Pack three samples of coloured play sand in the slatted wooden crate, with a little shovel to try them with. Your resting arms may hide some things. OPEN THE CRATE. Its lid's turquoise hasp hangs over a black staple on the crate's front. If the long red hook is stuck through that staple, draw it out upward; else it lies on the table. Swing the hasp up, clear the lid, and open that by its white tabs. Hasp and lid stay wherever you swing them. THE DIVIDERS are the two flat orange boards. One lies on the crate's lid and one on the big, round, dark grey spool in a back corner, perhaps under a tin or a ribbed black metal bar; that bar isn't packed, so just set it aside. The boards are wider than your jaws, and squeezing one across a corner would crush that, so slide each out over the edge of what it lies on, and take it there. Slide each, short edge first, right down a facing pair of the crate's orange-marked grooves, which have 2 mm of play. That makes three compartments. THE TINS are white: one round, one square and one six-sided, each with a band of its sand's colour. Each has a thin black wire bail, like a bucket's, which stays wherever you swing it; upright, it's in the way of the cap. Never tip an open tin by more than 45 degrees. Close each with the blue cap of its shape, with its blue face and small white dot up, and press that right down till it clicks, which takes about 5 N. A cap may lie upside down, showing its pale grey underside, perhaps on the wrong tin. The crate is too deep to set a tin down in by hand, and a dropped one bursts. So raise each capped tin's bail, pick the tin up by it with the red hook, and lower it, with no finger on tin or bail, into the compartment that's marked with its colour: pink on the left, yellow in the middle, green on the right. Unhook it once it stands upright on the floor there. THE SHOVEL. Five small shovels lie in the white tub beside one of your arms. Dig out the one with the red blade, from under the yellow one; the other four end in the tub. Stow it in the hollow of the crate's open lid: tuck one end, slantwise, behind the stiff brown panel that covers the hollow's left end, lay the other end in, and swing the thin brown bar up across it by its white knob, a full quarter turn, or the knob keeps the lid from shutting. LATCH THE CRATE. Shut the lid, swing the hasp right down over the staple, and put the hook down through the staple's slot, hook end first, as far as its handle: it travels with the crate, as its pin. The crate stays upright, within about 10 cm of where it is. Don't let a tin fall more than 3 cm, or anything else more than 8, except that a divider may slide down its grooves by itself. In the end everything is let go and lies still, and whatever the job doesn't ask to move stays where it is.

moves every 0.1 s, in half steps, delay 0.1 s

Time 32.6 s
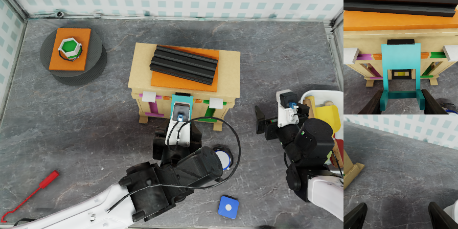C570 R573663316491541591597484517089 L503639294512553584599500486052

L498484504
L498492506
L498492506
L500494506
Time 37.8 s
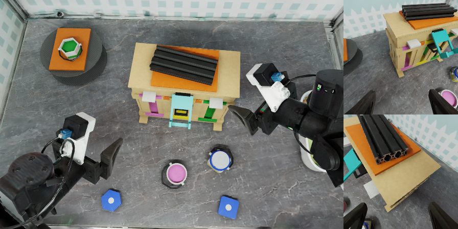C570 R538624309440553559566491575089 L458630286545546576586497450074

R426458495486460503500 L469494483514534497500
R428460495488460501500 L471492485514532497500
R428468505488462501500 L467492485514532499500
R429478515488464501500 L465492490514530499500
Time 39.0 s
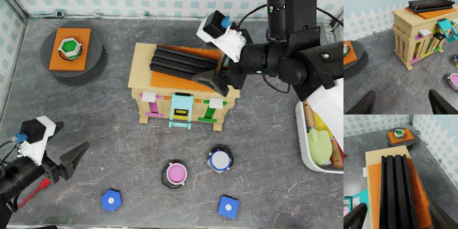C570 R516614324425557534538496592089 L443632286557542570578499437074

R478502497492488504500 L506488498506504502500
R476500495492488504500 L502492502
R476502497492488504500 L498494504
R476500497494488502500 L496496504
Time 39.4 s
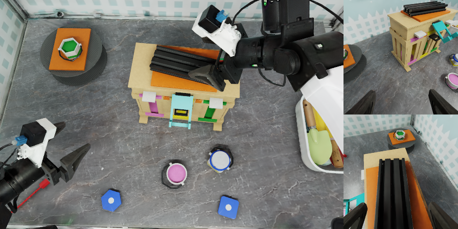C570 R514614326424557532536496593089 L444631285559540570576500436074

R480502495494488502500 L498496504
R485502489492490502500 L498496504
R487504487492492504500 L498496504
R489504484492492504500 L496496504
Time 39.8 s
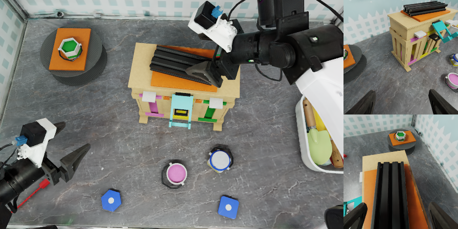C570 R513614327424557530535496594089 L444631285559540570576501436074

R489504484494492504500 L496496504
R489504484494492504500 L496496504
R489504486494492502500 L498496502
R491506488494494502500 L498496502
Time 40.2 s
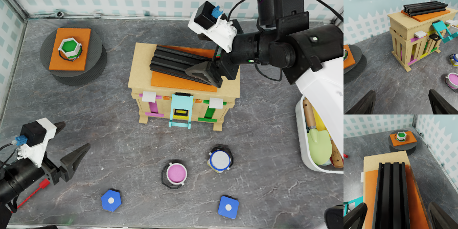C570 R512614326423557528533498594089 L444631285559540570577501436074

R494506490494496500500 L498496502
R496502496 L498496502
hold
hold
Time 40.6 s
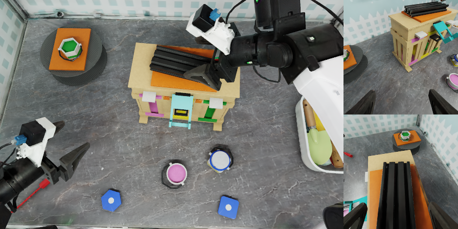C570 R511615325422557526531500595089 L443631286558540571577501436074

hold
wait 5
R488512503504498502500
R478520505506496502500
R476522505504496502500
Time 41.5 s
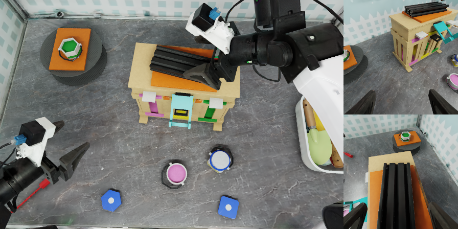C570 R509615325421556525530499595089 L443631286558540571577501436074

R480528507
R486530509
R490534508
R494526506
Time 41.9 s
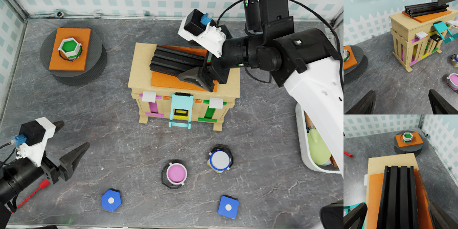C570 R507618325421556525528498596089 L443631286558540571577501436074

R494522508
R494524506
R494528504498502500500
R494530504
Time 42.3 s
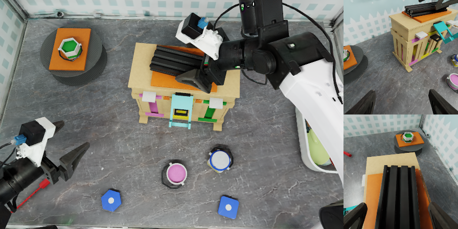C570 R506620325421556524528498596089 L443631286558540571577501436074

R496524506
R498522506
R498518504
R500516504
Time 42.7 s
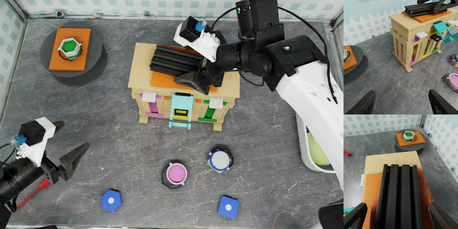C570 R505621325420555524527497596089 L443631286558540571577501436074

R500516504
R502516504
R502516504496504498500
R502514502
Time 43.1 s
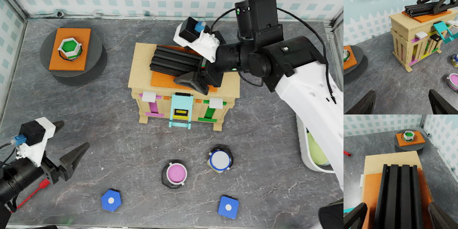C570 R505622325420555524528498596089 L443631286558540571577501436074

R500508504
R502504502
hold
hold
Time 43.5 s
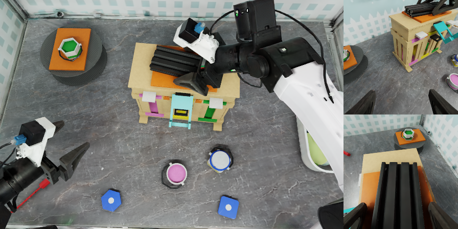C570 R505623326421556524529499596089 L443631286558540571577501436074

R500500500500500500460
R500500500500500500460
R500500500500500500460
R500500498500500500460
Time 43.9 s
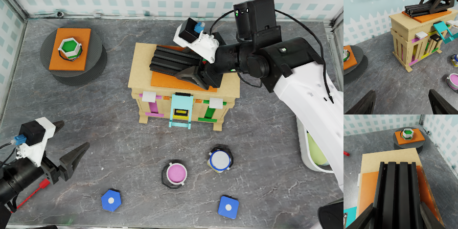C570 R505624326421556525529499596060 L443631286558540571577501436074

R500500500500500500460
R500500498500500500460
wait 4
R502472500
R502446500498502498490
R530442503502514500490
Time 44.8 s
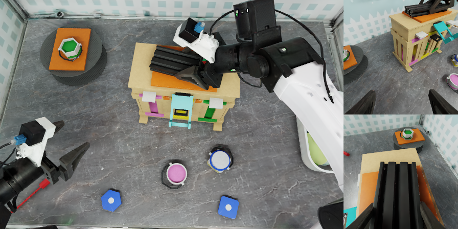C570 R506623326422557524530500595060 L443631286558540571577501436074

R554444506510526502490
R579456515506534504490
R594442532508538506490
R590438544508536506490
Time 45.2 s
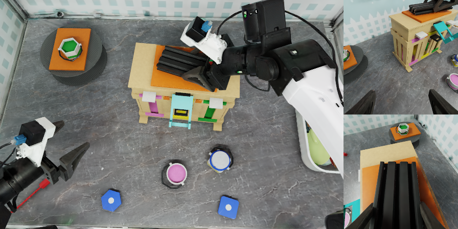C570 R514622326426560532541502591060 L443630286558540571577501436074

R582438550510534508490
R574434549510530508490
R576426553512530509490
R556424544516522507490
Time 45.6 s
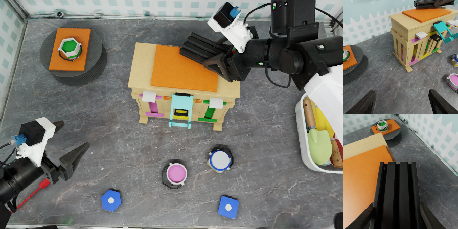C570 R526621333433561542556505582060 L443630286558540571577501436074

R558428545518524509490
R562440549521526511490
R568442553521528513490
R585456554525532515490
